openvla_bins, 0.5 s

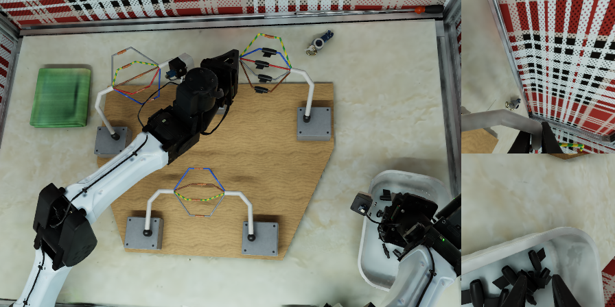R 338 105 854, 0 -30 95, 34 -90 -28, 25. L 7 -206 881, 41 -76 51, -3 -57 -82, 10. Camera 942, -14 -26 -95

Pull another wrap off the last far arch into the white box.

98 81 82 155 133 103 75 128 128 128 128 128 128 0
